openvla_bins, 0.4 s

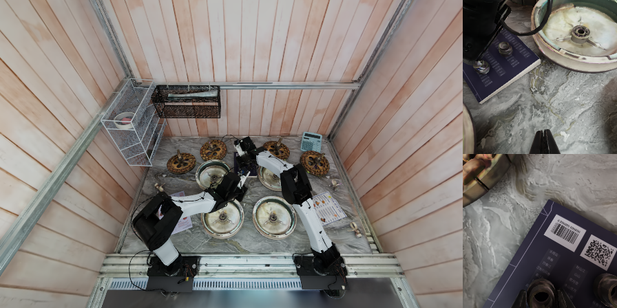R 57 41 1105, -26 16 95, 86 -40 31, 23. L 58 157 923, 51 -9 86, 78 48 -41, 0. Camera 907, -2 -64 -77

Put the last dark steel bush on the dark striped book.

127 130 128 127 128 127 0 128 128 128 127 127 128 0
